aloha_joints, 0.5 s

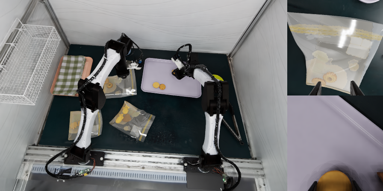R joints 7 137 103 -22 -21 -27, 566 -177 22, 48 41 -77, 65 -76 -1, 39. L joints -21 137 138 -86 -1 53, 450 146 126, 9 -2 -100, -95 -31 -8, 33. Camera -117 14 961, 47 1 -88, 6 -100 2
[-0.359, 2.390, 2.415, -1.503, -0.010, 0.917, 0.36, 0.116, 2.383, 1.795, -0.390, -0.360, -0.472, 0.42]

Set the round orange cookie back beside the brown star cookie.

[-0.359, 2.390, 2.415, -1.503, -0.010, 0.917, 0.36, 0.116, 2.387, 1.795, -0.391, -0.360, -0.472, 0.62]
